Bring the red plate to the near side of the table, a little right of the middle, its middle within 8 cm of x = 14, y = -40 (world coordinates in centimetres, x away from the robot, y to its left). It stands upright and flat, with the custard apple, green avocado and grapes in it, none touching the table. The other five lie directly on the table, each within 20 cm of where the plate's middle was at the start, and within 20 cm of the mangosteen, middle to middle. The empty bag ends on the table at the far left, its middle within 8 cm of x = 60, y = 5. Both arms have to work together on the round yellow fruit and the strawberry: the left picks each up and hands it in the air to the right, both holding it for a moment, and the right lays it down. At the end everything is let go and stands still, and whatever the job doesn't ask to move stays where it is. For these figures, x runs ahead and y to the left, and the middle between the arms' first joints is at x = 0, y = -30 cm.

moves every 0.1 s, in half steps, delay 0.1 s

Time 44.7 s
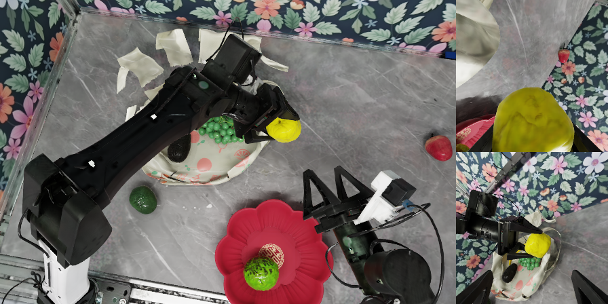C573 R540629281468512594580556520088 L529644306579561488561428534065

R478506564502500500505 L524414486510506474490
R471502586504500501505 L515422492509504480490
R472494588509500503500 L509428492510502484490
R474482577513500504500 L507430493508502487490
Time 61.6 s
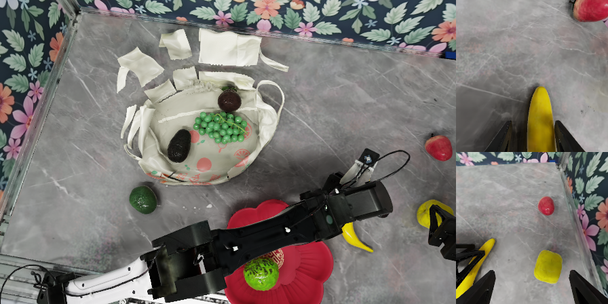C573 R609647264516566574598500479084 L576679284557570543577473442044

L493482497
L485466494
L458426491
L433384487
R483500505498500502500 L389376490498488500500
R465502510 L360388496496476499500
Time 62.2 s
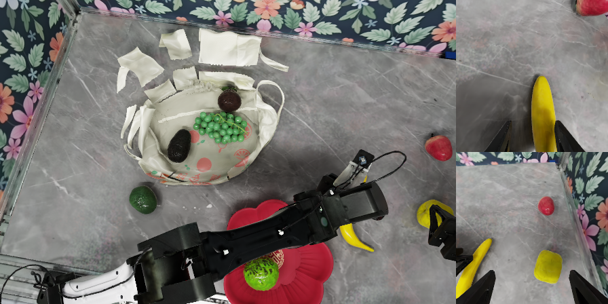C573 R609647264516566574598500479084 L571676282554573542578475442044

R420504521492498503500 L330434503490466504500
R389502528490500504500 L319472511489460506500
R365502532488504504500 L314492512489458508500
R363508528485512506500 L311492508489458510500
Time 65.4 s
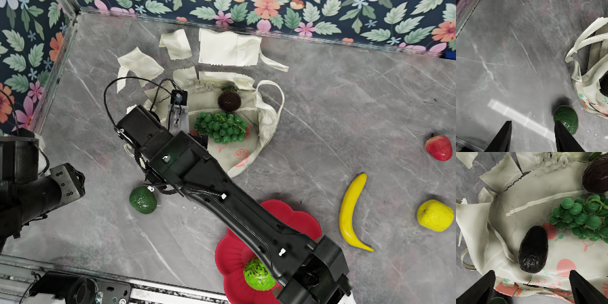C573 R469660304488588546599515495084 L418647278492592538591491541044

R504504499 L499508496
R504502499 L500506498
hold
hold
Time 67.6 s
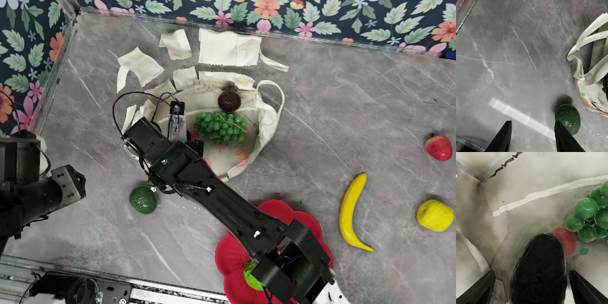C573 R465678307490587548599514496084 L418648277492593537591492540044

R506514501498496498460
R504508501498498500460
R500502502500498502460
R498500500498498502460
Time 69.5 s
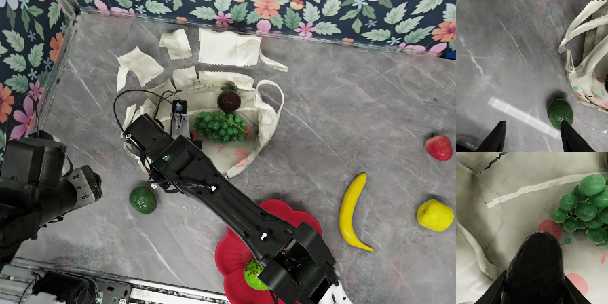C573 R470671305492590543599510498054 L428650276493593535593493536060

R651358518510508500490 L605508463494472511513
R662406512505508495490 L566516481501468508510
R662434510505506493490 L535530492505470505500
R656454513505504495490 L506530501507476503500
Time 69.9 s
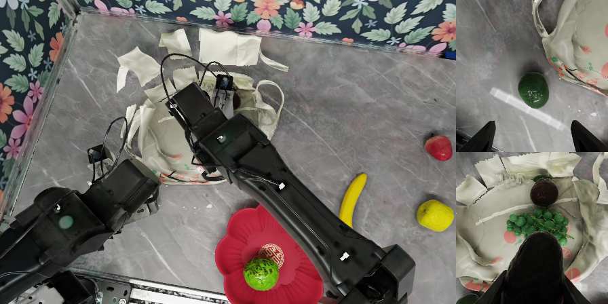C573 R495652307495590544599510491054 L447655270488595528593500538079

R656462515510502496490 L495530505505484505500
R653470522514502498490 L492516503505492505500
R652478526516500497490 L494506503505496505500
R648488529516500497490 L494498501503498506500
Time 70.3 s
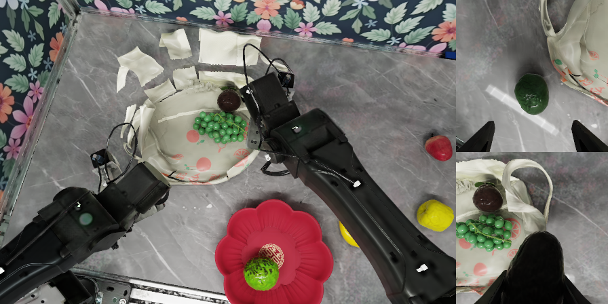C573 R524652307502592540599505484054 L448659271486595528589499546080

R646494529516500497490 L494498499
R649500531517498495490 L491498497501498506500
R647500531517498495490 L491498497501498506500
R647502533519498495490 L491498497
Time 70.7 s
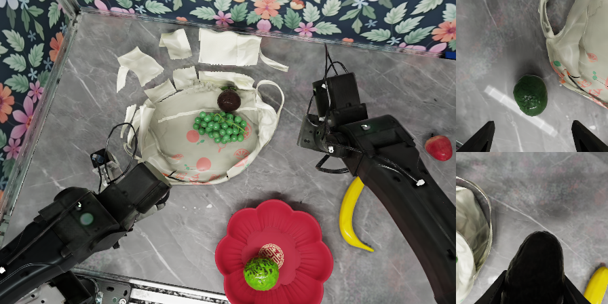C573 R551658308505592538598503478054 L448659271486595529589499546080

R647502533519498493490 L493498497
R649504533519496493490 L495500497
R649504535519496491490 L497500496
R645510535516496489490
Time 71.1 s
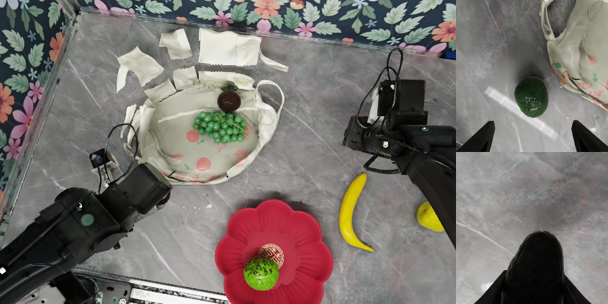C573 R577663309508592539596503473054 L447659271484594530588500547080

R639522534513496490490
R604550528507494491490
R574562529507492493490
R537554530511492492490
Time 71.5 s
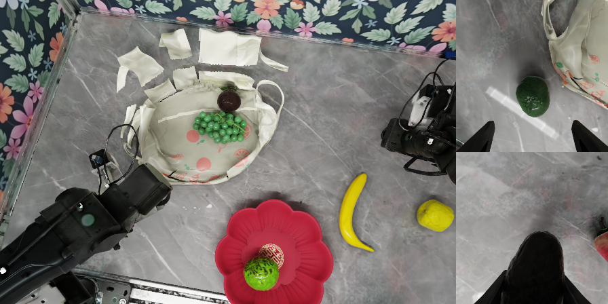C573 R600669310512591539595500469054 L447659271484594530588500547080

R513552528511490494490
R504540524511492494490
R504528524511496494490
R505512521511496494490
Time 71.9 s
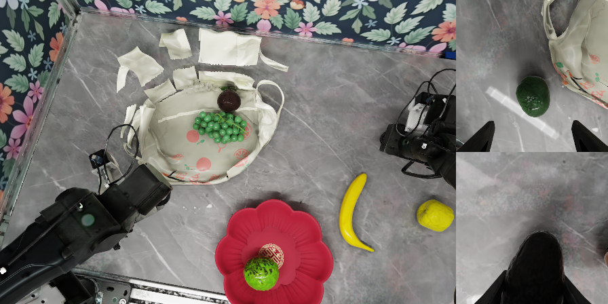C573 R602679311512591540596500472054 L447659271484594530588500547080

R505500521509498494490
R505498517507498495490
R504500514505498495490
R504500514506498497523
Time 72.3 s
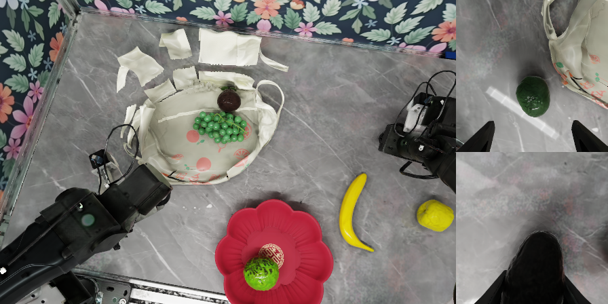C573 R602680312512590542596500472054 L447659271484594530588500547080

R504500514506498497523
R502500512506498497521
R501498508
hold
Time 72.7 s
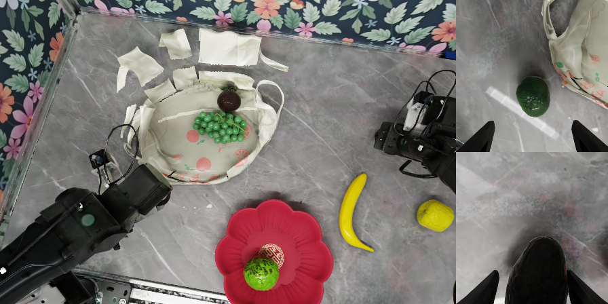C573 R603679313513589544596500473076 L447659271484594530588500547080

hold
R499504496
R499504496
hold
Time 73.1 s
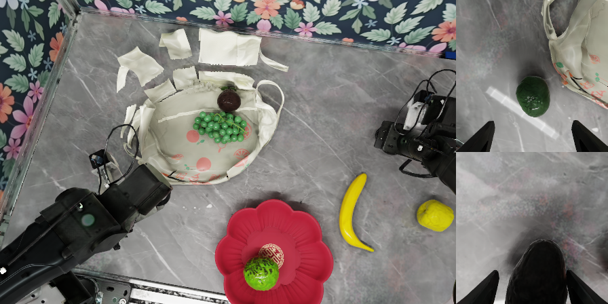C573 R603679314513588545596500473076 L447659271484594530588500547080

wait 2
R499482494 L500516502
R496462490 L501532506
R487412480 L497566509
R477360473 L494594511
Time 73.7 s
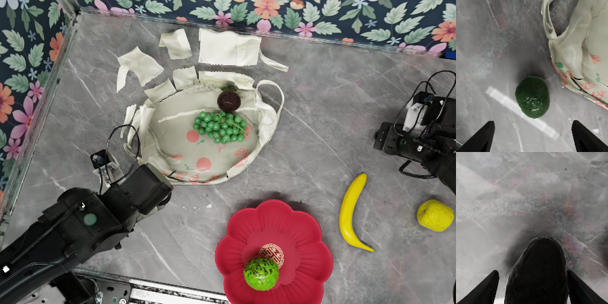C573 R603680312512590543596500473076 L447661271483594530588501547080

R450330482515490495500 L494596513
R425324490525482494500 L499584520
R417366487523480494500 L506558523507500493500
R422410482516482497500 L507540521507502493500
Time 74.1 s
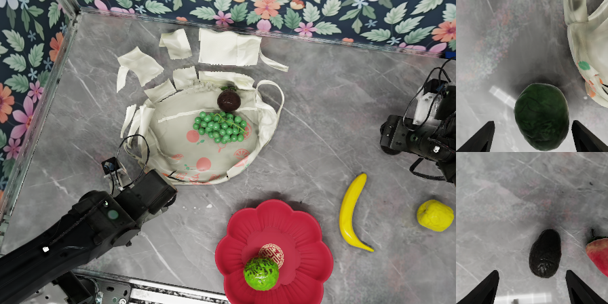C573 R597661311512587548597499477076 L445674270481594527588505547080

R448450480506488499500 L506522515505502493500
R467464483504492499500 L501514508
R482468489 L496510503
R490468489 L493512497
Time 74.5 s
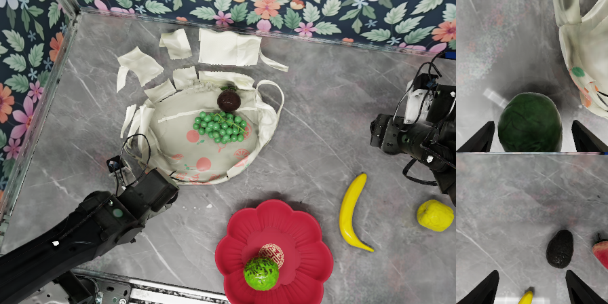C573 R587652310509584554599499486076 L447678273484594530588500547080

R493470493 L491512495
R495470493 L491512495
R495472493 L493508497498500500460
R495472493 L498504498498500500460
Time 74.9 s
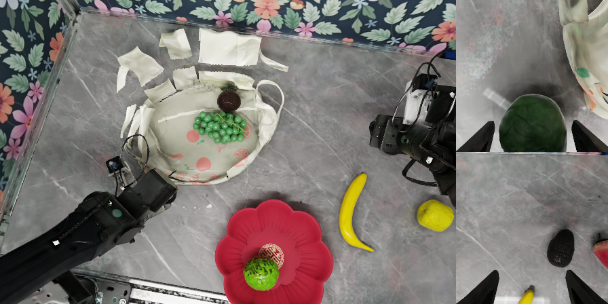C573 R586651309508584554599499486076 L446679273484594530588501547071

R495474495 L500502500500500500460
R498484498 L500500498500500500460
R498496500 L500500498500500500460
L500500500500500500460
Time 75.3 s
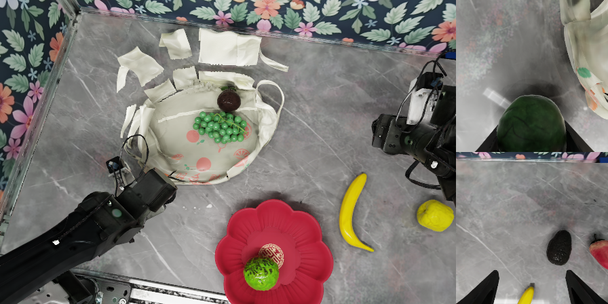C573 R586648309509582556599499486076 L446679273484594530589500547055

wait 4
L502484498
L505468495
L513420490
L522374488
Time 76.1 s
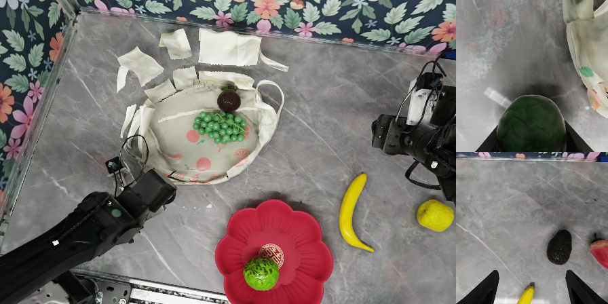C573 R586648308509582556599499486076 L446679273484594529589501547055

L558366495503518495490
L580388491500536498490
L603440487492562503490
L622474490490580504490
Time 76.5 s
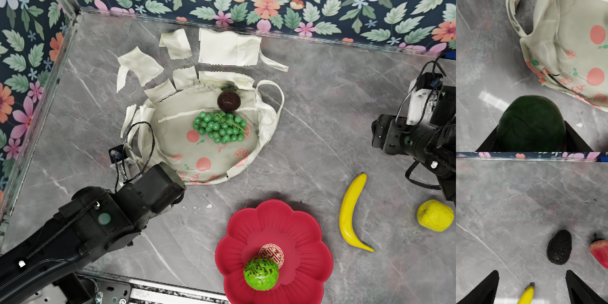C573 R586648308509582556599499486076 L457659274492594534593495536055

L644492487492592501490
L666490485495598495490
L682482473500602486490
L689478463499602484490
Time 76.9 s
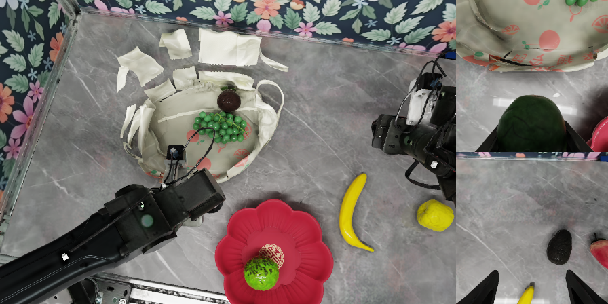C573 R586648308509583556599499486076 L477660271502596528600500492055

L683478444499600484490
L682478432499598484490
L673480415499596482490
L665478405499592482490
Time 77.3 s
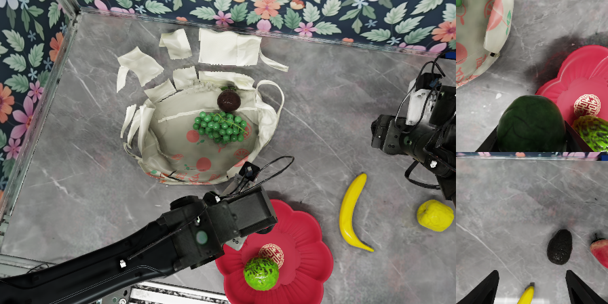C573 R586648308509583556599499486076 L503659262519596520584495446055

L655478394497588484490
L650478385497586484490
L625498397498576486490
L598520407498566488490
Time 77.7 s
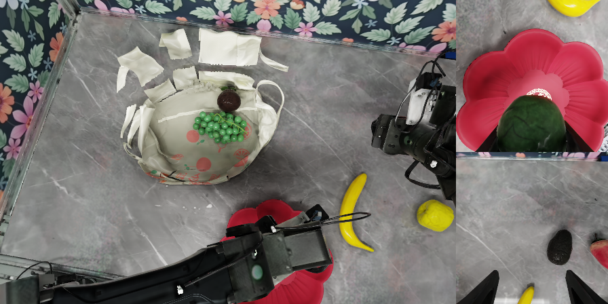C573 R586648309509583556599499486076 L526659246530595507552489415055

L561552441498542490490
L546570468498524490490
L534568484498512488490
L529566489498508490490
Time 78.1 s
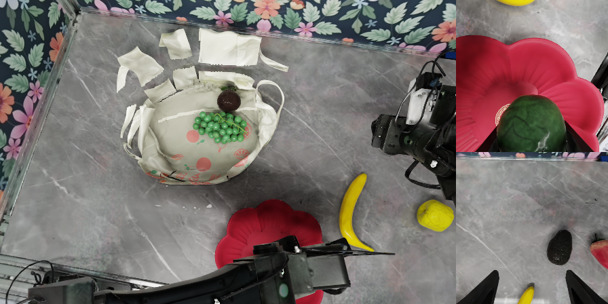C573 R586648309509583556599499486076 L533668238531595499534488407055

L529546491500506490490
L529528493500504488490
L527510494500504488490
L523502492500502490490
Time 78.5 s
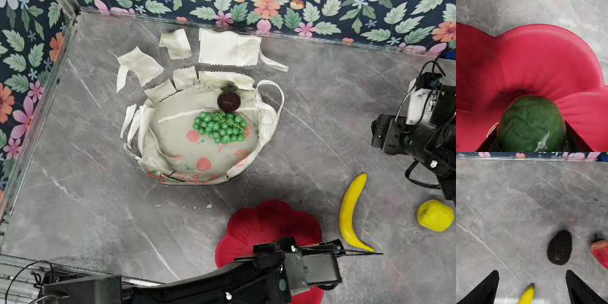C573 R586648309509583556599499486076 L534677238532595499532488406055

L521500493499502492490
L517500491499502494490
L515502492499502494518
L515502492499502496518
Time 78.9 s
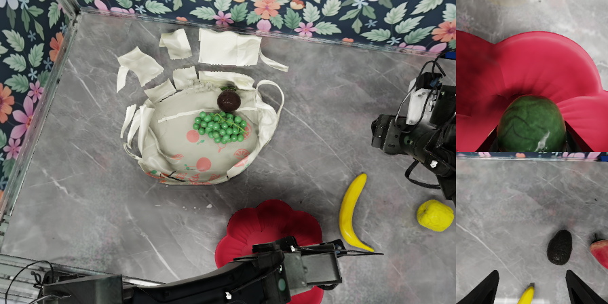C573 R586648309509583556599499486076 L535677238533594499532488406055

L511502490499502496516
L507502493
L505498495
hold
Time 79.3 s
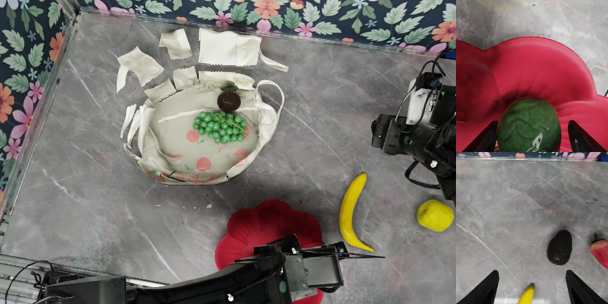C573 R586648309509583556599499486076 L537677237535594499531487406072

hold
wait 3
R485498508 L496482503
R469498519500502502500 L492464503
R426494544501502504500 L476418514
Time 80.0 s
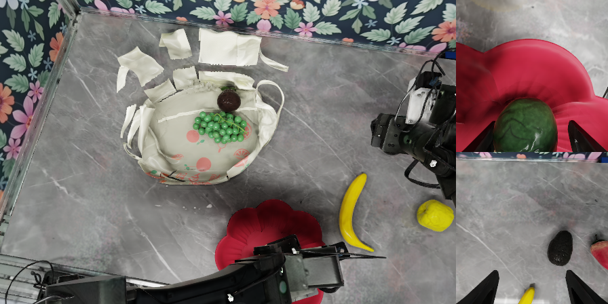C573 R584648310508582556599499487076 L537677237535594499530487406072

R396496561501504506500 L462370526
R369496568499508508500 L431358564507490491500
R362498561497512509500 L402368599516480483500
R360502549495516507500 L365408619520472485500
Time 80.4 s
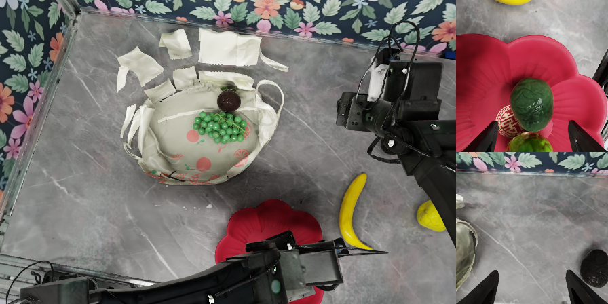C573 R563645322501580560600504493076 L531665240536593499532487406072

R363504540495516507500 L347446616521470491500
R361510529495518505500 L349458603524470488500
R361516520493518505500 L355452596528472483500
R362528510492518503500 L367446578529474481500
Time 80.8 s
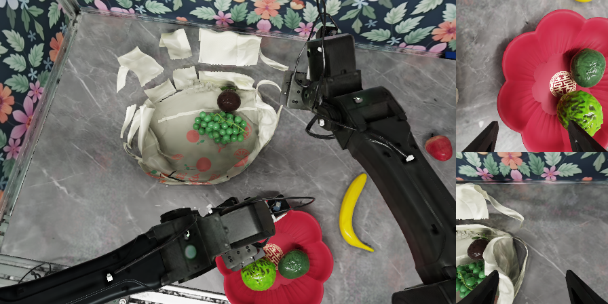C573 R534643331496579561599510493076 L505657257538592512548492413072

R363538502492518503500 L379446568529476481500
R384550494492518499500 L400454548526480486500
R400556494494516499500 L415464538520484489500
R441564499493516495500 L440472528517488493500
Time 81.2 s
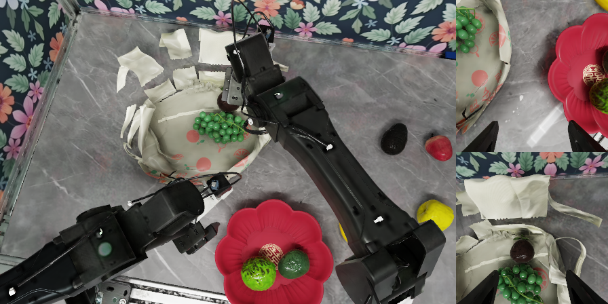C573 R506647333492579561599516493076 L486651265543586527559496419072

R475572508495516495500 L455480519514492496500
R506562511497516492500 L476486512510496498500
R518550511499514492500 L483490509508498499500
R520526511501512494500 L489490508506498499500
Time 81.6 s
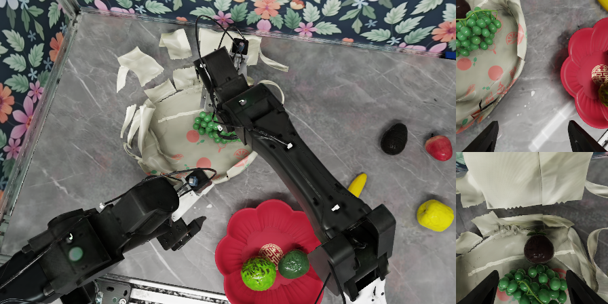C573 R498656333493581559598516490076 L480649267544584532562498421072

R520516509501510494500 L489490508506498499500
R521514507501508494500 L489488510506498499500
R521516505501508494500 L489488510506496499500
R521514505501508494500 L491490508506498499500
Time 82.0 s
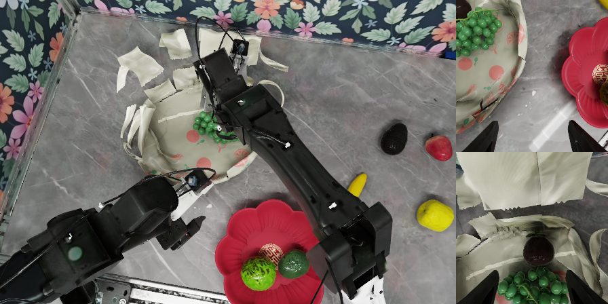C573 R497657334494580559598516489076 L480649268544584533562499421072

R521516503499508492500 L494494503
R520516501497506492500 L496498501
R518518499497504494500
R512514498497502496500
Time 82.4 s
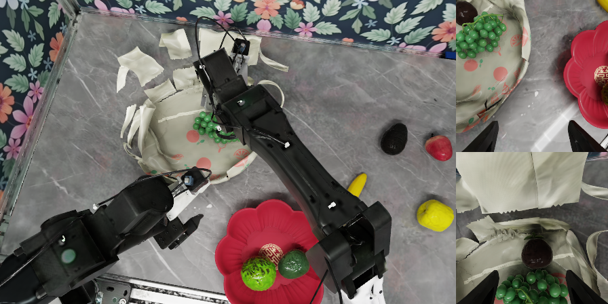C573 R498657335496580560598515487076 L479648268544583535562500422072

R508510497
hold
hold
hold
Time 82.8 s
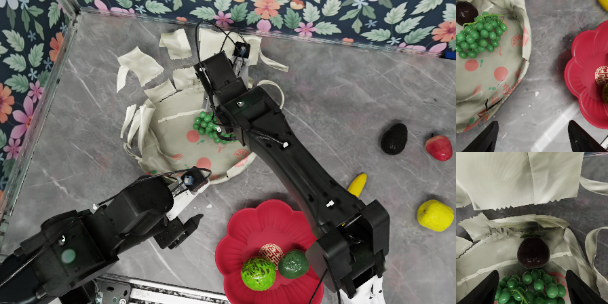C573 R499659334498581559598513486076 L479648269544583535562500422072

R500496500
R500494500
R498494502
R498492502
R498492502
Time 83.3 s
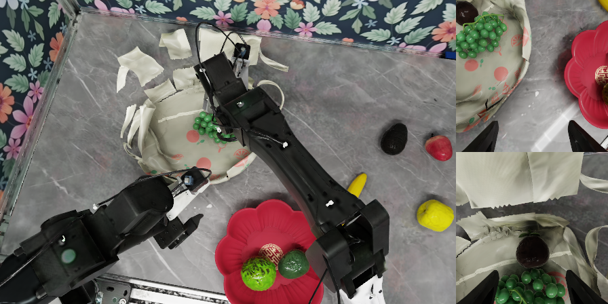C573 R499660334498581559598513486076 L479648269544583535562501422072

R498492502
R498492500
R498492500
R498492500
R498494500
R498492500
R500494500
R500494500
R500494500
R500494500
R498494500
R500494500
R498494500
R499508504
R497524509
R495556519500500500496
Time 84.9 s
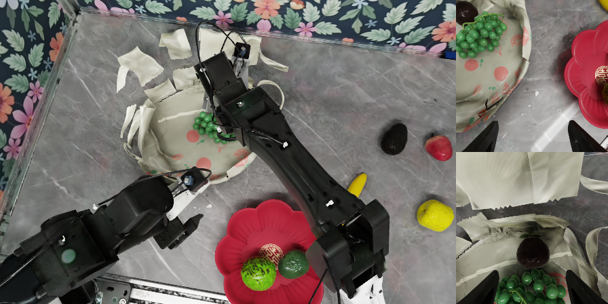C573 R499660334498581559598513486076 L479648268544583535562501422072

R494592525
R492614526
R492634524491500495500
R494618513491498495500
